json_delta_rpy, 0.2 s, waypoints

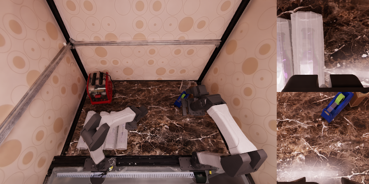R 238 -268 204, 41 -1 -91, -1 -100 0, 74. L 206 130 51, 24 26 -94, -2 -96 -27, 0. Camera -125 62 876, 64 -1 -77, -1 -100 0

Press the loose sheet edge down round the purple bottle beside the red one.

{"right": {"position": {"x": 0.0, "y": 0.0, "z": -0.2}}, "left": {"position": {"x": 1.8, "y": 1.3, "z": -12.5}, "rotation": {"roll": 4.1, "pitch": -1.0, "yaw": 0.5}}}
